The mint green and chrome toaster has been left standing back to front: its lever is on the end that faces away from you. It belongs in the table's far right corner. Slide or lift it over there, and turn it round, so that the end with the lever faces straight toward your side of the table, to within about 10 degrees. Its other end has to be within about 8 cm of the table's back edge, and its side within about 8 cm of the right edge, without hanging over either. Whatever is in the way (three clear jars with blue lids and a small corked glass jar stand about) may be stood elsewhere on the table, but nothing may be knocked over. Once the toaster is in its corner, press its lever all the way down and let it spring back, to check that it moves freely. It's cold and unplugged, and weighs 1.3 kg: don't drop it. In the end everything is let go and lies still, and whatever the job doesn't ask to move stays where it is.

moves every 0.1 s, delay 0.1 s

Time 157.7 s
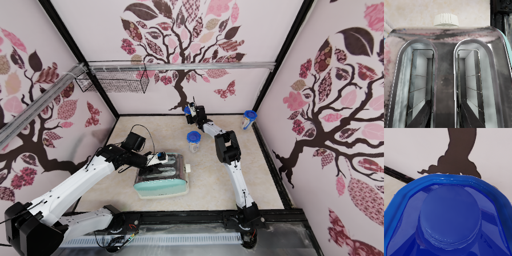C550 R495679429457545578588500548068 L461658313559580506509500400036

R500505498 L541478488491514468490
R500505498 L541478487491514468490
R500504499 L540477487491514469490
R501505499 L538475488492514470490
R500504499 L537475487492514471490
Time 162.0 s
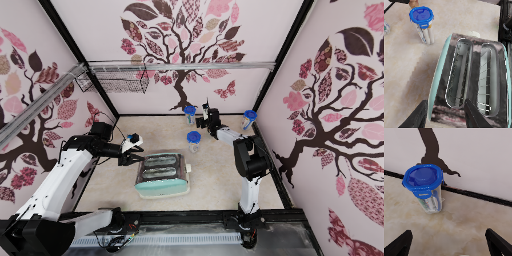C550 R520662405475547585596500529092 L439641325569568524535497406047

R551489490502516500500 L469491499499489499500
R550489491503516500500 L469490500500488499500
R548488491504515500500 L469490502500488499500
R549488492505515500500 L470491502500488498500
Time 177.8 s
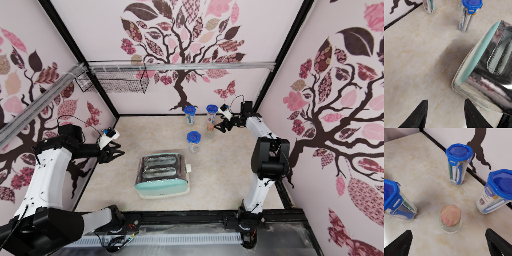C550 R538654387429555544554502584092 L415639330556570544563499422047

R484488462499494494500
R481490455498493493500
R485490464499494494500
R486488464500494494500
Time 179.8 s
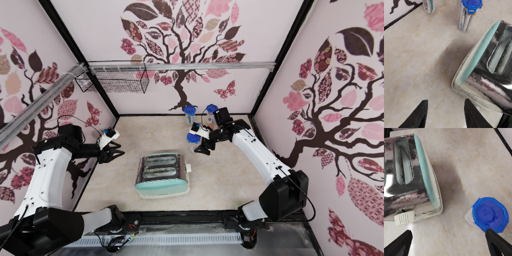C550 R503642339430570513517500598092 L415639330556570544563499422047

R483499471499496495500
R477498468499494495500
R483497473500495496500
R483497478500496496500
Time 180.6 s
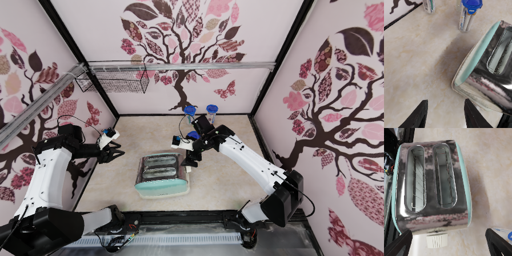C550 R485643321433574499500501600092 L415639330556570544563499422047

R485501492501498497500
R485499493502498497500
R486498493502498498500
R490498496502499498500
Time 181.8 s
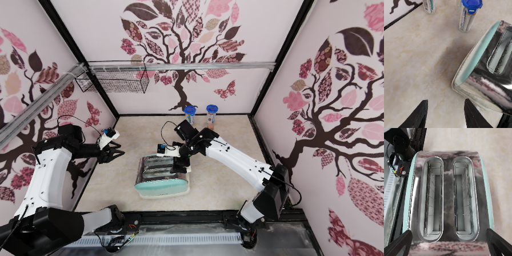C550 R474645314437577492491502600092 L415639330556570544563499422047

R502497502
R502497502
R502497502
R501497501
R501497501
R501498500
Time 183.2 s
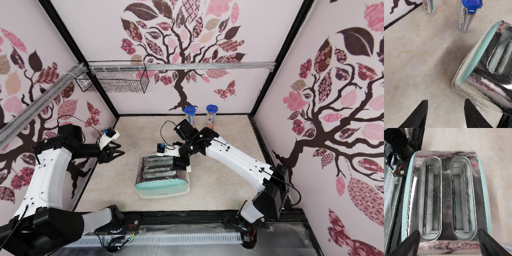C550 R474644314438578494491501600052 L415639330556570544563499422047

R475507498
R471511500
R470512502
R474516504502502501500
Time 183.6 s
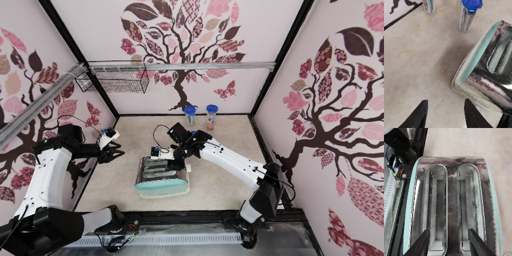C550 R467647312438578492490502599049 L415639330556570544563499422047

R479518505502502502500
R484518506502502502500
R489521505
R492522504
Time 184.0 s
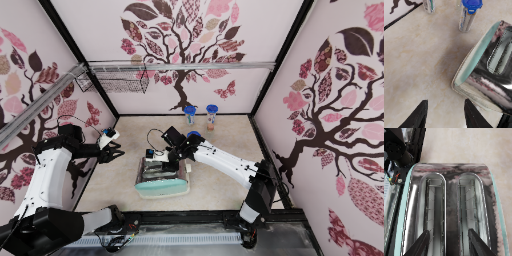C550 R462650312437578494491501600049 L415639330556570544563499422047

R493522503
R494519503
R494518502
R495519502
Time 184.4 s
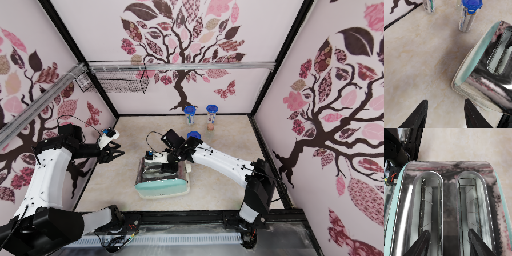C550 R460654312437577494492500600049 L415639330556570544563499422047

R495519501
R496517501
R497514502
R498512502
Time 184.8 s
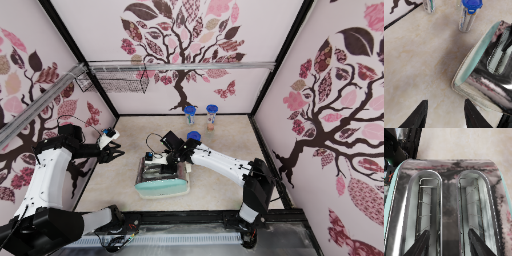C550 R460656312437577494492500600049 L415639330556570544563499422047

R499511501
R499512501
R500512501
R500510501
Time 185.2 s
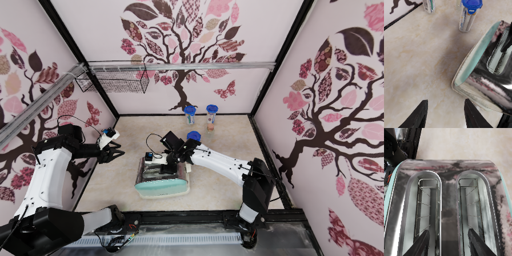C550 R459657313437577495492500600049 L415639330556570544563499422047

R499506501
hold
hold
hold
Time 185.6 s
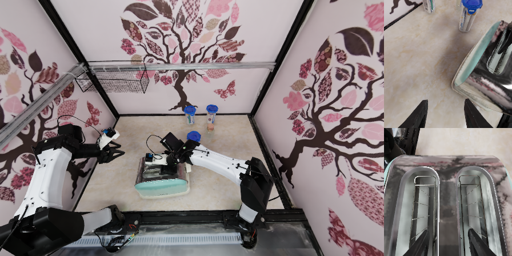C550 R459659313437578494492500600049 L415639330556570544563499422047

hold
hold
R501500499500500500460
R501500499500500500460
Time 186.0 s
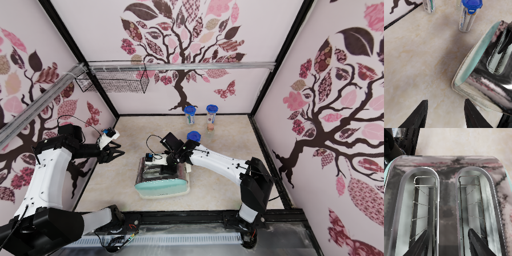C550 R459659313437577494492500600042 L415639330556570544563499422047

R501500500500500500465
R501500500500500500465
R501500500500500500465
R501488500
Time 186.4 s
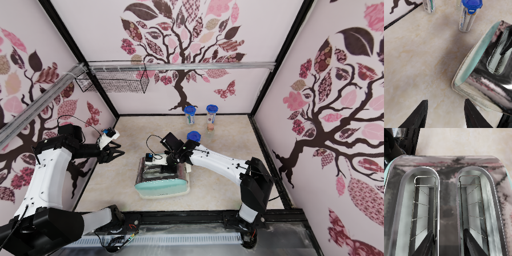C550 R459659313437577494492500600036 L415639330556570544563499422047

R501476500
R501464500
R501453500
R501454500
R499455498501501505490
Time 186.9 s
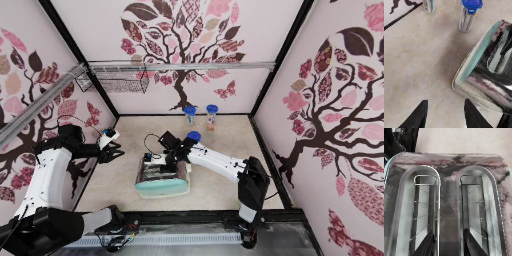C550 R460658313442581493491502600036 L415639330556570544563499422047

R496458498501500508490
R494458499501500509490
R494458500501500509490
R494458499502500510490
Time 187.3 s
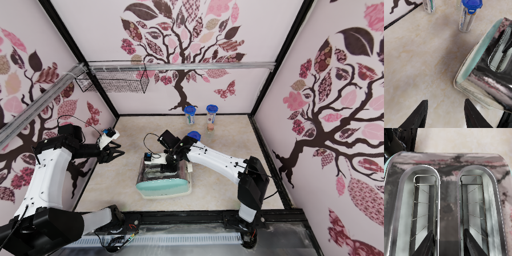C550 R461657313445583493492503600036 L415639330556570544563499422047

R492460499502499510490
R489463501503499512490
R488464502504498512490
R486467503505498513490
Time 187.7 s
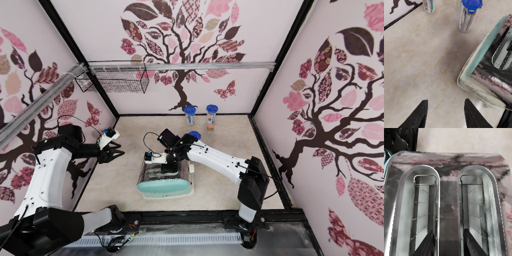C550 R463656312447585492494506600036 L415639330556570544563499422047

R486470503505497513490
R487474503505497512490
R488479502504498510490
R490486504504498508490
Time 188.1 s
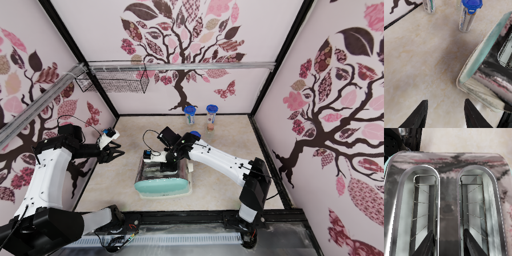C550 R461650311442581492493505600036 L415639330556570544563499422047

R492492505504499505490
R494497505503500503490
R497500503
R498501502
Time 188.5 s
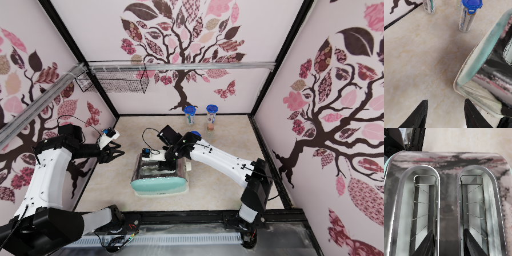C550 R460648312439579493492502600036 L415639330556570544563499422047

R499502502
R500502502
R500502502
R500502501
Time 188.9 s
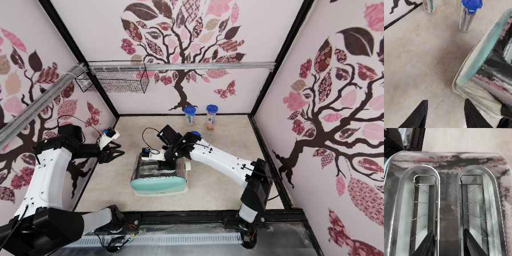C550 R459647312438578494492502600036 L415639330556570544563499422047

R501502501
R513503501
R525503500500502498490
R539504498499503497490
R549506496498504495490
R549508494497504494490
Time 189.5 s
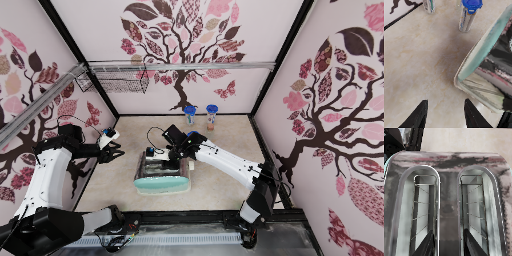C550 R465646313437578497494499600036 L415639330556570544563499422047

R549512491496503493490
R550516489494502493490
R548519489493502492490
R549519489492502492490
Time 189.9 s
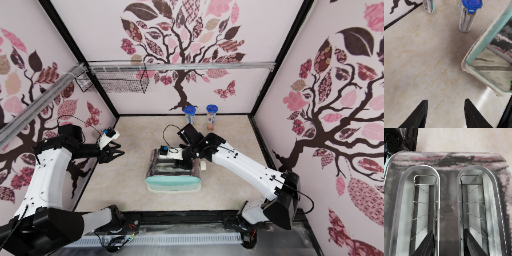C550 R479644313437578502499497600036 L415639330556570544563499422047

R549519487491502492490
R545519485491501493490
R547519484489501494490
R547520482488501494490
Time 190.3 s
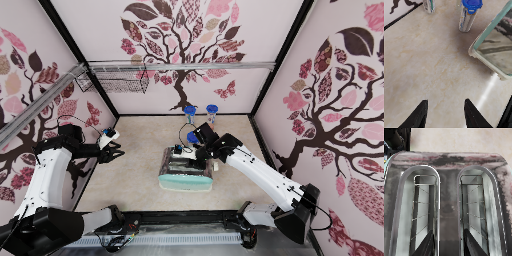C550 R495643314440579507506496600036 L415639330556570544563499422047

R544521481486500494490
R545521480485500495490
R545521479484500496490
R541521478483500497490
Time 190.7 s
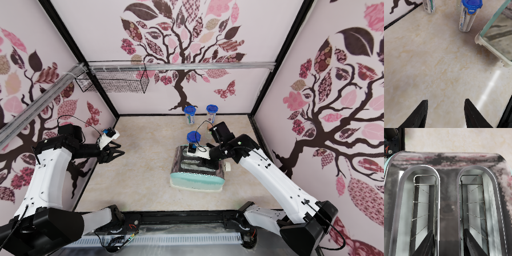C550 R508643315441580510512496599036 L415639330556570544563499422047

R541521477482501498490
R541521475480501500490
R536520474478500501490
R536519475477501503490
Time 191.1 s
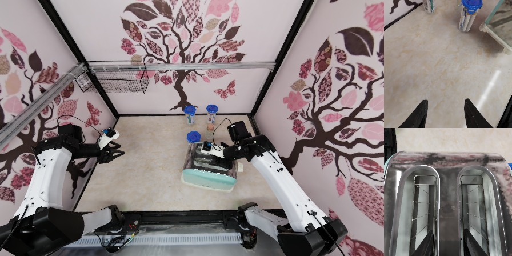C550 R522643317442580516520495598036 L415639330556570544563499422047

R534518475477502505490
R527515475476502507490
R525514480477505508490
R523513485477508510490
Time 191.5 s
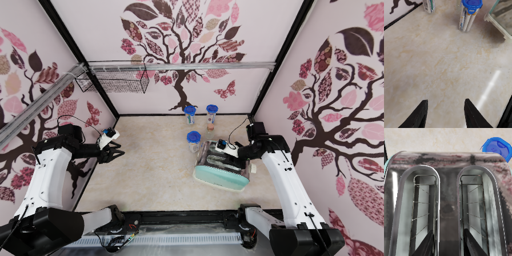C550 R538644319446581521529494595036 L415639330556570544563499422047

R514511485477507512490
R512510491478511512490
R510509497480514512490
R511509502481519512490
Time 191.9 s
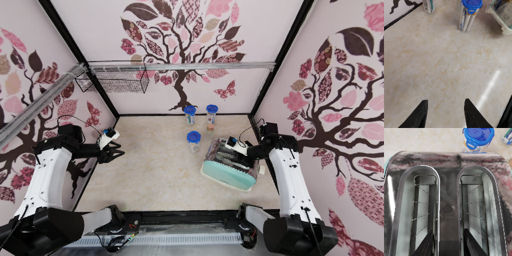C550 R549645323450582528542494591036 L415639330556570544563499422047

R514511508482522512490
R515512512483524512490
R516514515484525511490
R518515518484526510490
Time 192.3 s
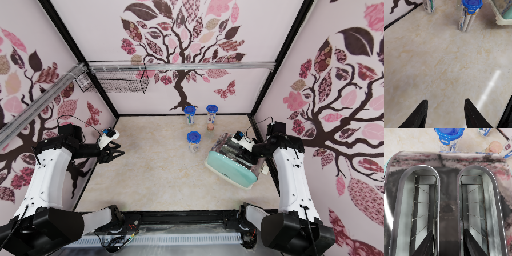C550 R555644329454580539559495581036 L415639330556570544563499422047

R522517520485526508490
R526519523486527507490
R529519526487528506490
R531517529489529505490
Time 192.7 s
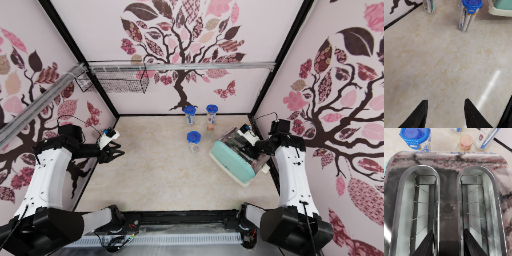C550 R564644337464579549579497561036 L415639330556570544563499422047

R533516533491529504490
R525515525491522503490
R525514529493521503490
R526514533494522502490
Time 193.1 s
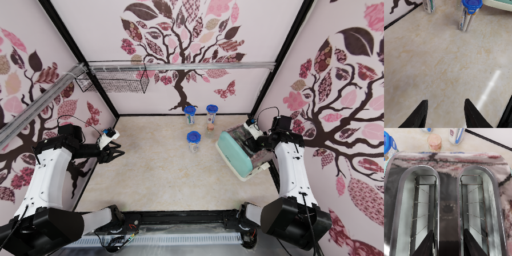C550 R570644345475580555590498544036 L415639330556570544563499422047

R525515533494520502490
R525514539495520500490
R523512544496519499490
R521511547497518499490
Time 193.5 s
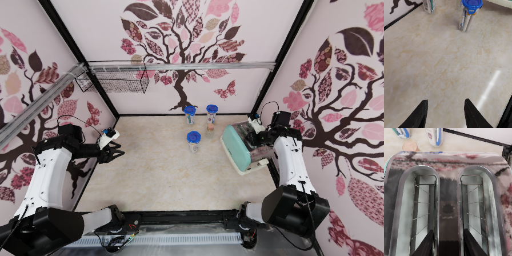C550 R577645353484580557596499528036 L415639330556570544563499422047

R519510551498517499490
R518510552499516498490
R518510550499515497490
R516511550499514497490
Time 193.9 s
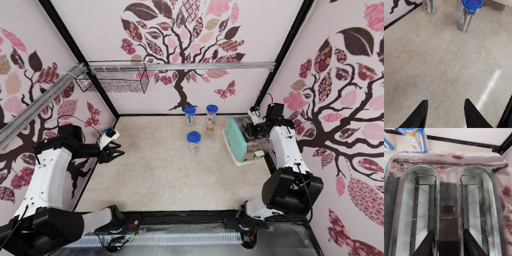C550 R579646368491580559599500516036 L415639330556570544563499422047

R515511551499513497490
R514511549499512496490
R515511550500512496490
R516511551500511496490
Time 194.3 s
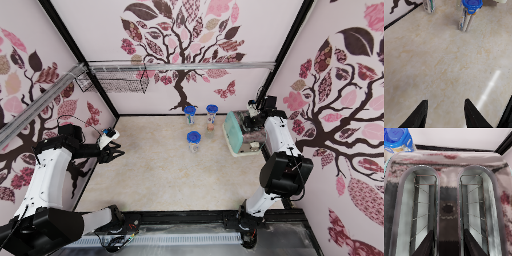C550 R580647380494580559599500511036 L415639330556570544563499422047

R516510539500510496490
R516510539500509496490
R516511537499509495490
R515516538498509496490
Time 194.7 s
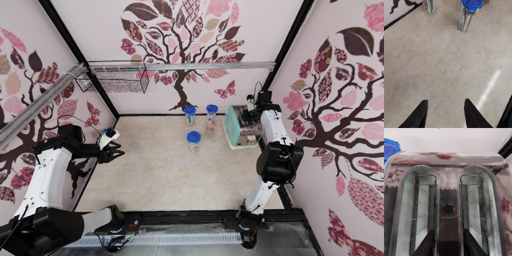C550 R582647393496579561600500507036 L415639330556570544563499422047

R514521536498508495490
R512521523497508496490
R512525512497507496490
R512525506497507496490
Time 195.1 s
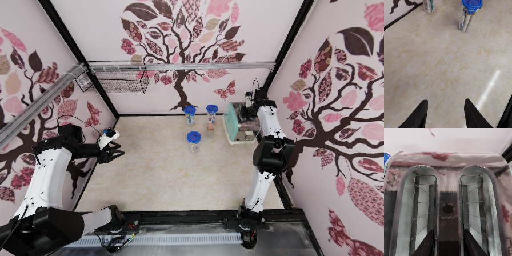C550 R582650402497579561600500505036 L415639330556570544563499422047

R512523505498507495490
R511526505498506496490
R510526504497506496490
R509524504498505497490
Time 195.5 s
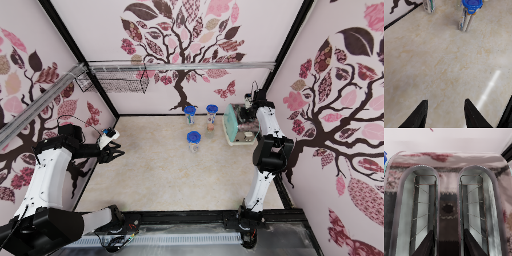C550 R582654402497580560600501504036 L415639330556570544563499422047

R508523505498505497490
R507524505498504497490
R506524505498504498490
R506523505498504498490
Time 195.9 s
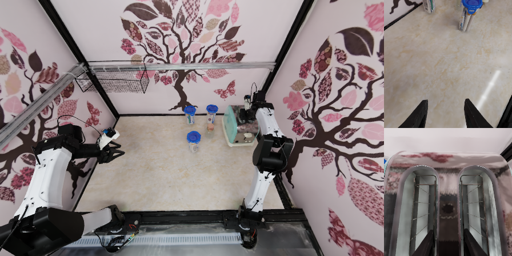C550 R582656402497580560600501504036 L415639330556570544563499422047

R506521505498504498490
R506520505498504498490
R506519505498504498490
R506519505498504498490
R506520504498504497490
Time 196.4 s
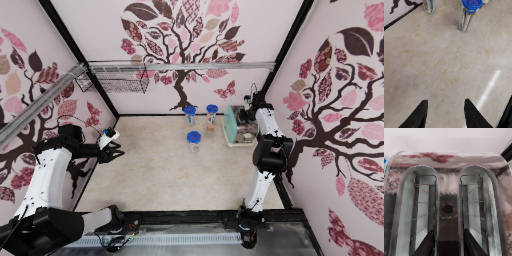C550 R582657402497580560600501504036 L415639330556570544563499422047

R506519504498504497490
R506516502497503497490
R506512500497503498490
R506511500497502499490
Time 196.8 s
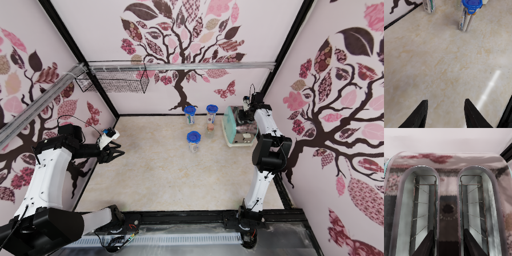C550 R582658403498580560600500503036 L415639330556570544563499422047

R505511500497502499490
R504510499497501499490
R503509499
R502509497497500499490
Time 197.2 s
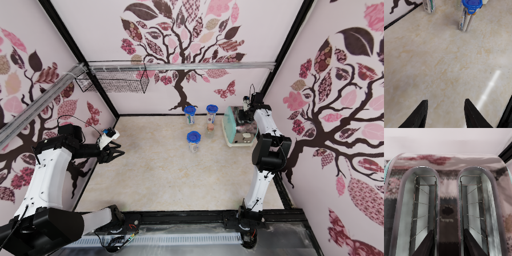C550 R583659404499580561600500502036 L415639330556570544563499422047

R502508497497500499490
R501509497497500499514
R501509497497500499512
R501509497497500499511
R498523483489500502500
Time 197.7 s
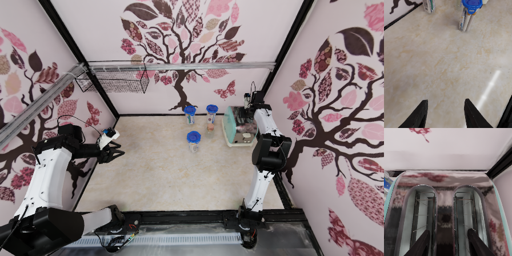C550 R584651410502570571600496501047 L415639330556570544563499422047

R496537473482500503500
R494539471481500504500
R494525467481500504500
R494508463482500503500
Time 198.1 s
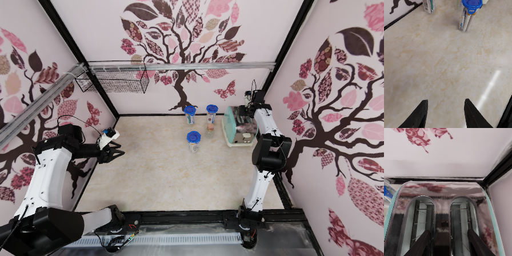C550 R584652410502571570600496501047 L415639330556570544563499422047

R495489452483500503500
R497472442485500502500
R498474433486499502500
R499484430487499502500
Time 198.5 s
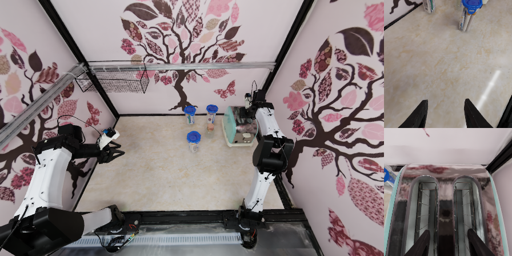C550 R584648400501577564600497501047 L415639330556570544563499422047

R498503430485499503500
R495518443483499503500
R494522451483499504500
R493519455485498504500
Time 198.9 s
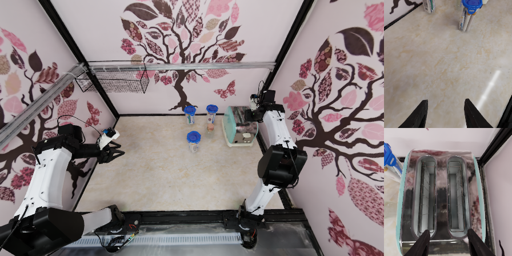C550 R585644388503579561600496500047 L415639330556570544563499422047

R494515455486499504500
R494509457488499504500
R494507462489499504500
R493509465489498504500
